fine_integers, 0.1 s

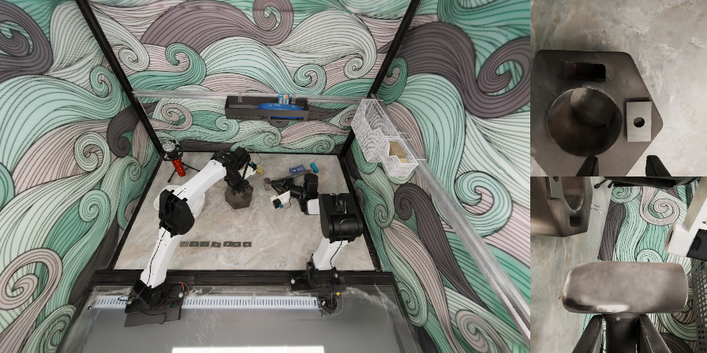R 390 -187 155, 58 79 -17, 13 12 98, 20. L 396 -32 128, 15 -19 -97, -77 -64 0, 34. Camera -146 -61 882, 62 -10 -77, -12 -99 3
39013,-18677,15499,7081,20354,17297,2008,39621,-3166,12785,27301,-12810,3322,3367

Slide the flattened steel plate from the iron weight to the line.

38128,-19797,15245,7257,20813,17559,0,39136,-3783,11356,27409,-12710,3168,3262
